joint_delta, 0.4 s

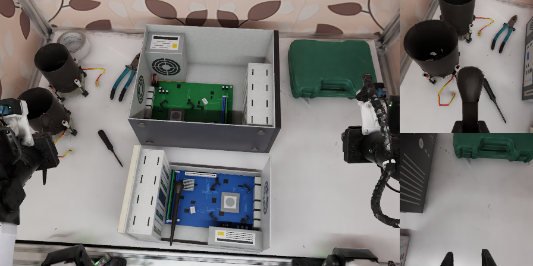R joints -2 60 66 -61 -2 -3, 267 -307 229, 57 3 -82, 4 -100 -1, 24. L joints 13 50 53 -48 5 1, 266 356 229, 73 8 -68, 17 -98 6, 12. Camera -3 1 857, 41 2 -91, 0 -100 -2

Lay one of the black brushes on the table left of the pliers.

R500500500500500500501 L850555522469775788488
